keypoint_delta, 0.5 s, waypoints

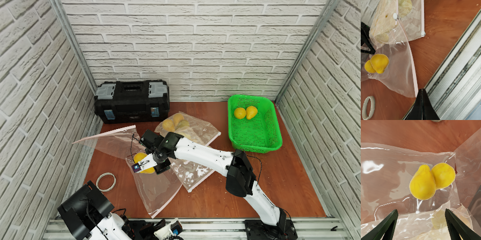R -115 773 381, -33 93 18, -48 -33 81, 76. L -68 811 143, 26 62 74, 56 53 -64, 0. Camera 883, 0 78 63, 100 0 0

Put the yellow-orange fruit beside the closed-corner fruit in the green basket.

R500554494442488502490476527 L500500500500500500500500500
